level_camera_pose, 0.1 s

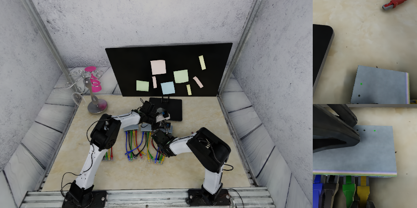R 61 856 477, 8 70 71, 99 0 -12, 6. L 52 839 561, 80 61 3, 4 1 -100, 14. Camera 877, 0 74 67, 100 1 0
R515714369508570571599500488006 L513710390580561503504501400014

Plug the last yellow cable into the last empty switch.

R515714371509569572599500488000 L512712390578563502504499400014
